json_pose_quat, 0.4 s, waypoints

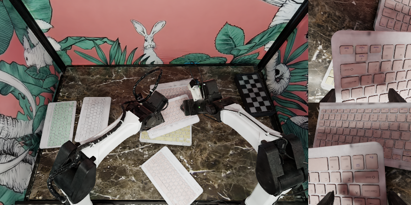R 431 -114 97, 41 39 -83, 30 -91 -28, 66. L 356 60 107, 34 -6 -94, 36 -91 19, 66. Camera 38 31 865, 48 2 -88, 0 -100 -2
{"right": {"position": [0.431, -0.114, 0.097], "rotation": [0.175, -0.949, -0.113, -0.237], "gripper": 0.066}, "left": {"position": [0.356, 0.060, 0.107], "rotation": [0.065, 0.965, 0.197, 0.160], "gripper": 0.066}}

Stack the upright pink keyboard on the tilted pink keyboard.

{"right": {"position": [0.441, -0.100, 0.117], "rotation": [0.222, -0.935, -0.107, -0.254]}, "left": {"position": [0.390, 0.015, 0.125], "rotation": [0.136, 0.961, 0.159, 0.182]}}
